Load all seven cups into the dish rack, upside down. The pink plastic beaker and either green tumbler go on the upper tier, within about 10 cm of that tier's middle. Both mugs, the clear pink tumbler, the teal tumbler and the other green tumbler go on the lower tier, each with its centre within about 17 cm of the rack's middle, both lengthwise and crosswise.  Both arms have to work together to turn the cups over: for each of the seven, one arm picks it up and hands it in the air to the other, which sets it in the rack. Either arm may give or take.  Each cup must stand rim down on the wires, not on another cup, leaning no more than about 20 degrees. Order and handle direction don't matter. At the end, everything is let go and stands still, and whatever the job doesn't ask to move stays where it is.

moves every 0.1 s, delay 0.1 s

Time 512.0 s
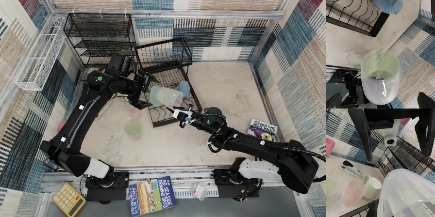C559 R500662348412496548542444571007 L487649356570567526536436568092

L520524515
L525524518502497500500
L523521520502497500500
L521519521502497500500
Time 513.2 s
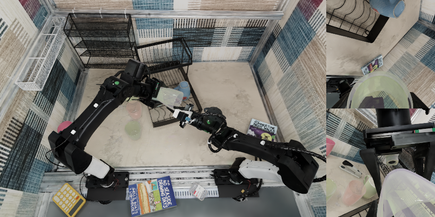C559 R500662348412496548542444571007 L496659361569566528534435568069

L504507505499500501460
L503506504499500501460
R499498498501500501530 L502504502
R499496497502500501530 L501502501
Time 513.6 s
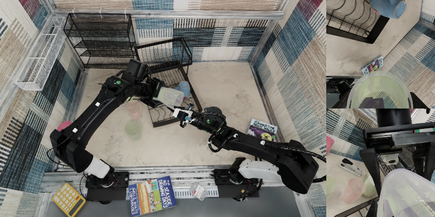C559 R501662349413497549542444571013 L497661363569567528535436568069

R498497497502499501523
R499503498 L499495499
R499504498 L498493498
R499505498 L498493498
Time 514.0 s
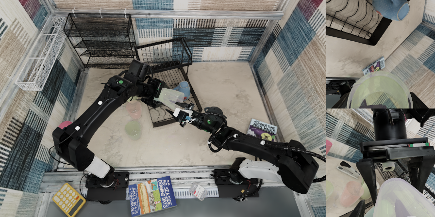C559 R500660349413494549544444570036 L498662363568568527536437569069

R499505498 L498493498
R511503490 L494494501
R524501482 L490494504
R528502480 L490495504
R528506483496501498500 L487495508509500503490
R524514489492503496500 L487494510516500507490
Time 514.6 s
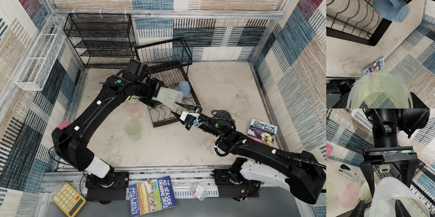C559 R506655343413489548545442568036 L496662364568568527535437569069

R522525497485505493500 L489492510522500510490
R520529502481507493500 L490491511526500512490
R517530508479509493500 L493488513528500513490
R516529512478510493500 L495487515528500514490
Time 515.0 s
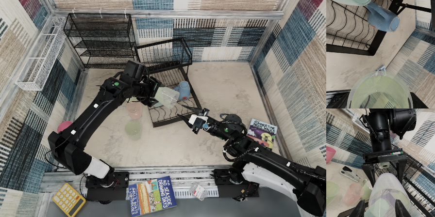C559 R513654338413491549545446571036 L492661366561568541543429556069

R518524515478512494540 L495484518528498515490
R519517516479512495540 L494482519528498515490
R521513516480512496539 L493478520528497516490
R522514516481512496519 L492475522529496516490
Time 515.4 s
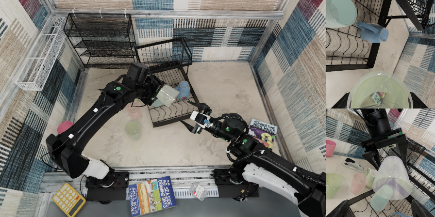C559 R516656340416501555549455575079 L492658369553565554552425540069

R523516515480512496510 L492470524529496516490
R523516514480511496500 L492465526529496516490
R524515514481511497500 L491460530529495517490
R524514513481511497500 L492455532529495517490
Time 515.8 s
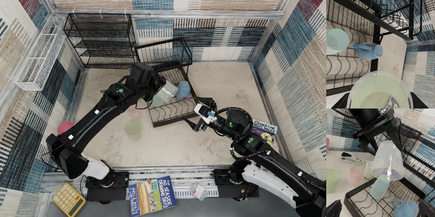C559 R523656344423511563556465575092 L490653374541558570565427522069

R523514511481510497500 L493452537529494518490
R523513510481509497500 L494456540527494519490
R522513508481509497500 L493460543525493520490
R522513506481508497500 L492461545524493520490
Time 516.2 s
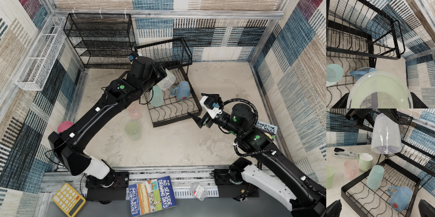C559 R529655348429519568563474573092 L489641384531545584576436507069

R515515503484506497500 L493469535519494515490
R514516503484506497500 L491471537517493515490
R515517504483506497500 L489472541516492516490
R514514504485506497500 L490474539515493514490
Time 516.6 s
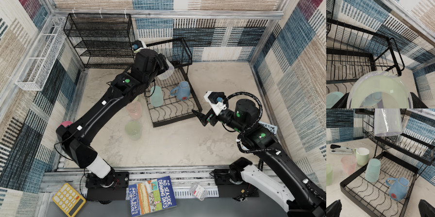C559 R533656349433527569566481572092 L489635394521536591585448501069

R515512504486507498500 L489481542513492515490
R514512502486506498500 L489486544512492517490
R515512502486506498500 L490486545512492516490
R515511502486507498500 L489493546509492517490
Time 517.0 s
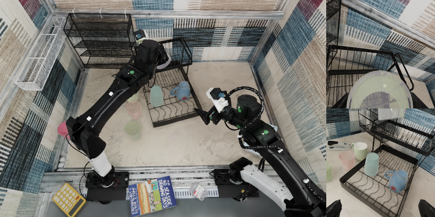C559 R536655350436533570569485570093 L487632404513531594591459501069

R514512501485507498500 L489498546507491517490
R514512501485507498500 L490498546506491517490
R517511502485508498500 L491508544502491518490
R518512502485508497500 L491515540498491519490
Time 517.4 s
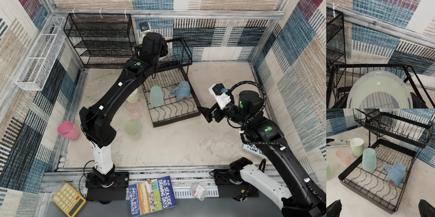C559 R539655351440539570573490568093 L485633418502527596596474505069

R516512501486507498500 L492518532496491517490
R516512500487505498500 L492524523495493515490
R515512499489504499500 L492526516495494512490
R514511498490503499500 L492524512495495509490
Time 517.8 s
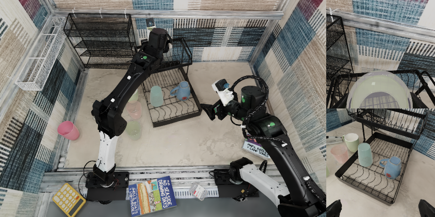C559 R544655353445546570577495563093 L485639427492530595599489511069

R511509497492502499500 L493520512497495507490
R510508497493501499500 L494516511498496506490
R509508498494501499500 L494514510499496505490
R508508498494501498500 L495512510499496504490
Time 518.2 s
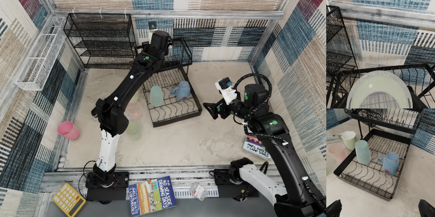C559 R546655353446548569578497562093 L485644429490533594599494513069

R507508498494501498500 L495512510499496504490
R507507498495501499500 L495513510499496504490
R508508498495501499500 L495513510499497504490
R507508497495501499500 L494510509500497503490
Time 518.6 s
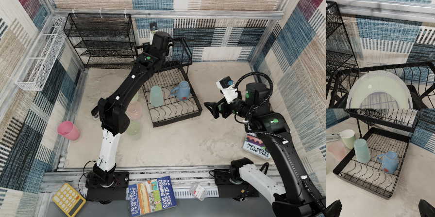C559 R547656354447549569578498562093 L485647430488534593599496514069

R505508497495501499500 L494507508500497503490
R504507496495501499500 L495505507500497502490
R504507497496501499500 L496505506500497502490
R504507497496501499500 L496505506501497502490
